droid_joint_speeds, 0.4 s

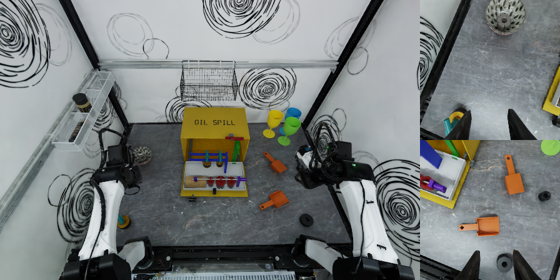R joints -13 64 68 -70 -15 -30, 244 -313 230, 43 17 -89, 35 -94 0, 40. L joints 11 64 60 -58 -6 -11, 257 373 198, 43 19 -89, 39 -92 -1, 42. Camera -119 63 901, 64 -2 -77, -1 -100 1

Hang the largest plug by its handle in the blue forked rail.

[0.00, 0.00, 0.00, 0.00, 0.00, 0.00, 0.56, 0.41, -0.33, -0.29, -0.04, 0.10, 0.21, 0.53]
